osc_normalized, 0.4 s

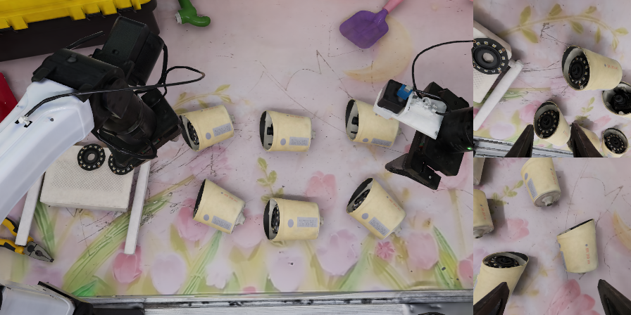R 284 -187 115, 20 52 -83, 93 -36 -1, 92. L 272 176 124, 6 -17 -98, 59 -79 17, 40. Camera -5 2 861, 33 8 -94, 3 -100 -7

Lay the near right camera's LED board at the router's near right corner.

[-0.339, -0.014, -0.051, -0.001, -0.003, -0.278, -0.99, -0.010, -0.295, 0.119, -0.136, -0.115, -0.364, 0.15]
